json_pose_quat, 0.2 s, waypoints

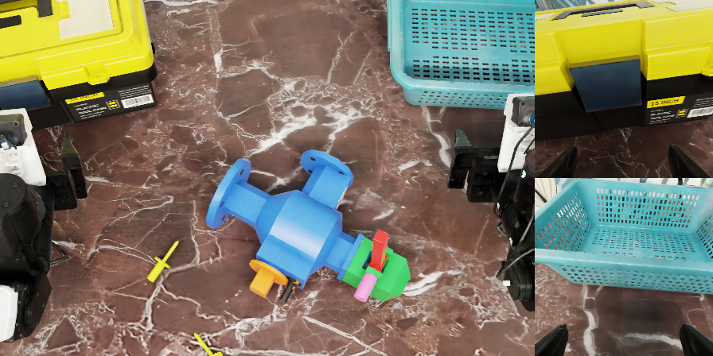R 402 -294 90, 91 -2 -42, -1 -100 3, 93. L 392 308 106, 94 16 -30, 14 -99 -9, 78. Camera 7 -2 857, 41 1 -91, 0 -100 -1
{"right": {"position": [0.402, -0.294, 0.090], "rotation": [0.016, 0.843, 0.007, 0.538], "gripper": 0.093}, "left": {"position": [0.392, 0.308, 0.106], "rotation": [0.078, -0.805, -0.030, -0.587], "gripper": 0.078}}

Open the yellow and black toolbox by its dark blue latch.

{"left": {"position": [0.415, 0.323, 0.122], "rotation": [0.077, -0.761, -0.095, -0.637]}}
